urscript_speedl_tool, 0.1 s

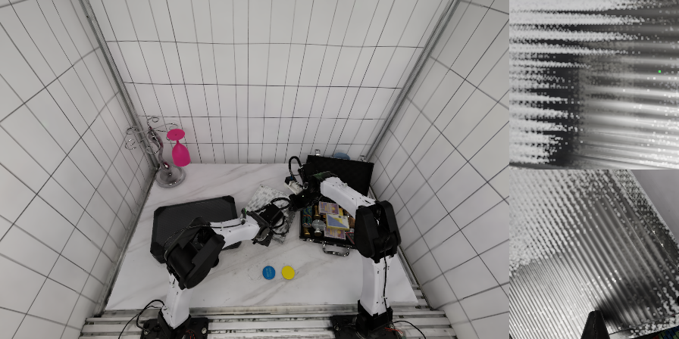R 175 797 518, -39 92 8, 83 31 47, 0. L 38 852 419, 4 93 35, 91 11 -40, 20. Camera 877, 2 73 68, 100 -2 0

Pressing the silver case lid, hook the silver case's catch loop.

speedl(in_tool([0.000, 0.000, 0.000, 0.00, 0.00, 0.00]), a=5) # right
rq_move(255) # right
speedl(in_tool([0.000, 0.000, 0.000, 0.00, 0.00, 0.00]), a=5) # left
rq_move(207) # left
